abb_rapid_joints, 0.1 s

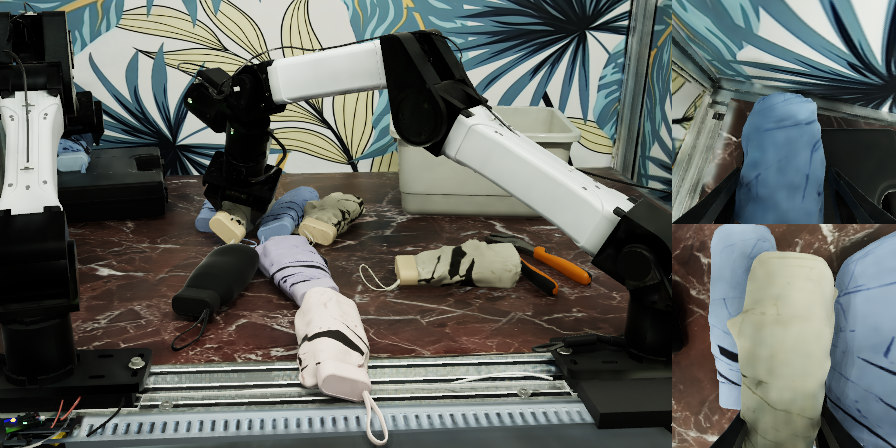R joints 50 155 143 -52 17 60, 429 140 31, 48 13 -87, -17 -96 -24, 46. L joints 13 152 145 -42 6 -2, 649 436 92, 64 5 -76, 18 -98 9, 75. Camera -663 61 416, 94 -6 -35, -6 -100 0
T_ROB_R: MoveAbsJ [50.3,155.2,143.0,-51.5,17.4,59.6], vmax, fine, tool0;
T_ROB_R: g_MoveTo 46.0;
T_ROB_L: MoveAbsJ [12.5,151.9,144.9,-42.2,6.2,-1.8], vmax, fine, tool0;
T_ROB_L: g_MoveTo 75.1;

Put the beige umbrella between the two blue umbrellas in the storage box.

T_ROB_R: MoveAbsJ [50.1,151.8,142.2,-53.2,17.3,59.3], vmax, fine, tool0;
T_ROB_R: g_MoveTo 1.5;
T_ROB_L: MoveAbsJ [12.7,150.8,144.5,-42.6,6.3,-1.8], vmax, fine, tool0;
T_ROB_L: g_MoveTo 75.2;
